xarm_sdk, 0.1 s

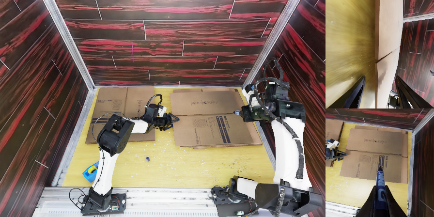R 277 -346 291, 57 6 -82, 9 -100 0, 18. L 404 -65 44, 20 -87 -45, 2 -45 89, 64. Camera -120 35 874, 61 -3 -79, -6 -100 -1
right.set_servo_cartesian([276.7, -345.8, 291.1, -179.8, -34.6, 5.3])
right.set_gripper_position(163)
left.set_servo_cartesian([403.9, -65.3, 44.4, 116.7, -4.4, 10.9])
left.set_gripper_position(584)

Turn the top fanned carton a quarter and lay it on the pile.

right.set_gripper_position(0)
left.set_servo_cartesian([403.8, -69.8, 78.5, 110.9, -5.3, 10.0])
left.set_gripper_position(404)
